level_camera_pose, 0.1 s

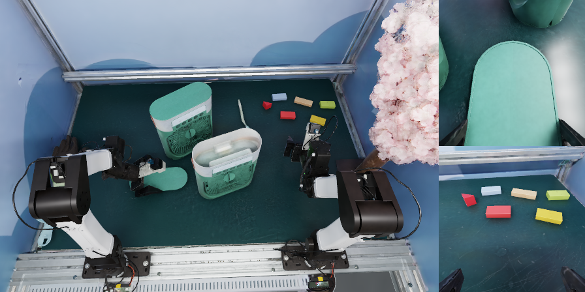R 306 816 501, 8 40 91, 100 1 -9, 95. L -217 877 374, 70 71 8, 10 1 -99, 88. Camera 894, 0 86 50, 100 0 0
R576704375508540591600501491095 L446719343570571508510501401088

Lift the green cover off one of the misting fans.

L446720343571570507510499401084
